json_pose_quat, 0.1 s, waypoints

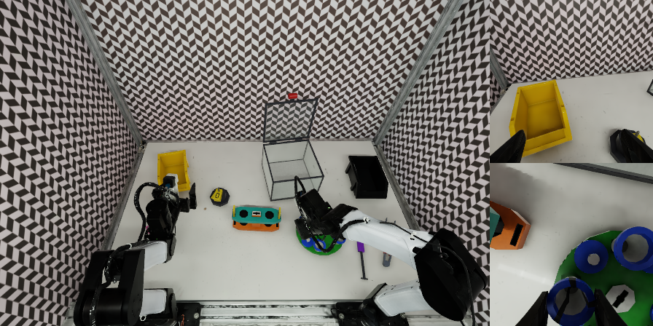R 263 -138 68, 37 12 -92, 34 -94 2, 41. L 372 295 167, 99 -8 -14, -9 -100 -4, 93. Camera -117 62 886, 63 1 -77, 0 -100 -1
{"right": {"position": [0.263, -0.138, 0.068], "rotation": [0.027, -0.965, -0.172, -0.198], "gripper": 0.041}, "left": {"position": [0.372, 0.295, 0.167], "rotation": [0.014, 0.754, -0.048, 0.655], "gripper": 0.093}}

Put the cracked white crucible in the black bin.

{"right": {"position": [0.273, -0.148, 0.148], "rotation": [0.033, -0.963, -0.169, -0.206], "gripper": 0.035}, "left": {"position": [0.362, 0.260, 0.167], "rotation": [0.039, 0.800, -0.170, 0.573], "gripper": 0.089}}
